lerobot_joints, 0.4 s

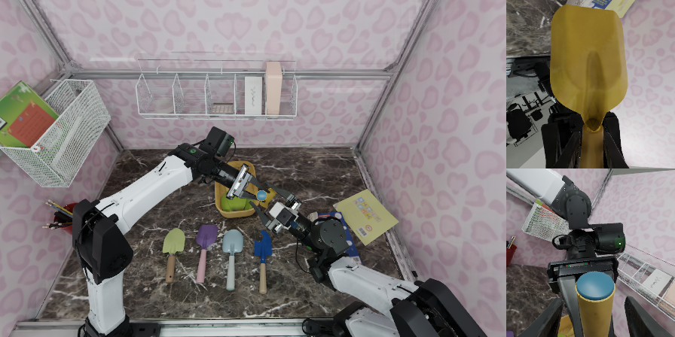R joints 27 71 19 71 -24 -21, 279 -83 300, 57 77 29, 62 -64 46, 61. L joints -35 117 110 -50 63 -90, 302 -90 267, -32 -87 -38, 70 -48 53, 20. Camera -45 -59 803, 64 -1 -77, -1 -100 0
{"right_j1.pos": 27.3, "right_j2.pos": 71.3, "right_j3.pos": 19.2, "right_j4.pos": 71.3, "right_j5.pos": -24.4, "right_j6.pos": -21.3, "right_grip.pos": 65, "left_j1.pos": -35.0, "left_j2.pos": 116.7, "left_j3.pos": 110.0, "left_j4.pos": -50.4, "left_j5.pos": 62.7, "left_j6.pos": -90.5, "left_grip.pos": 21}

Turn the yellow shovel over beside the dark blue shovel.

{"right_j1.pos": 26.3, "right_j2.pos": 69.7, "right_j3.pos": 17.9, "right_j4.pos": 72.0, "right_j5.pos": -25.8, "right_j6.pos": -20.9, "right_grip.pos": 66, "left_j1.pos": -34.7, "left_j2.pos": 116.9, "left_j3.pos": 109.6, "left_j4.pos": -50.0, "left_j5.pos": 61.7, "left_j6.pos": -90.5, "left_grip.pos": 0}
